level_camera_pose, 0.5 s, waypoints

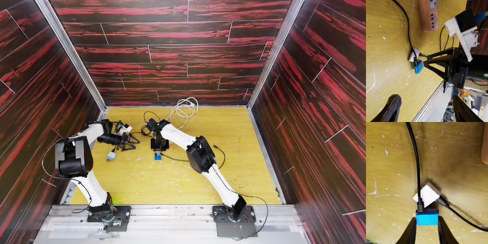R -157 836 452, -23 97 -4, 96 23 14, 29. L -278 766 454, 83 56 4, 56 -83 1, 69. Camera 891, -1 78 63, 100 1 0
R461709363477597496596523514029 L430691364583556504556417501069

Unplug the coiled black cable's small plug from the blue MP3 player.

R459708363475597497596525515028 L430691364583555505555417502069
